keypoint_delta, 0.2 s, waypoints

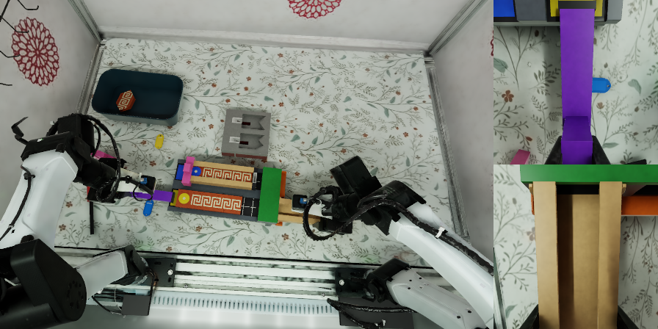R 195 721 125, -32 95 4, 12 0 99, 56. L -291 708 183, 20 98 -2, -12 0 -99, 20. Camera 800, 2 94 34, 100 -2 0

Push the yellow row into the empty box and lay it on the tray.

R500506500501499515497500482 L499500501503499515499499482
